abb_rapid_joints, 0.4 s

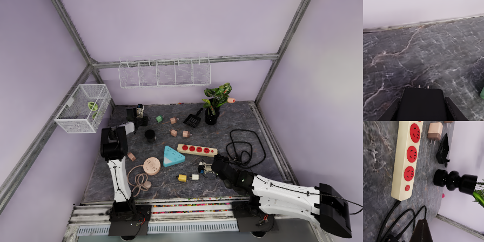R joints 59 55 24 -12 42 -59, 229 -145 125, 85 11 -51, 50 7 86, 0. L joints 5 131 87 3 11 10, 595 312 35, 76 -15 -64, -19 -98 0, 48. Camera -111 26 876, 62 1 -78, -3 -100 -3
T_ROB_R: MoveAbsJ [58.6,55.4,24.3,-11.6,42.3,-58.8], vmax, fine, tool0;
T_ROB_R: g_MoveTo 0.0;
T_ROB_L: MoveAbsJ [4.6,130.8,86.9,3.4,11.3,10.2], vmax, fine, tool0;
T_ROB_L: g_MoveTo 47.5;

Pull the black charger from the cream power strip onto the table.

T_ROB_R: MoveAbsJ [58.7,55.6,24.3,-12.2,42.3,-58.7], vmax, fine, tool0;
T_ROB_L: MoveAbsJ [5.1,132.0,84.2,11.3,13.0,10.6], vmax, fine, tool0;
T_ROB_L: g_MoveTo 3.4;
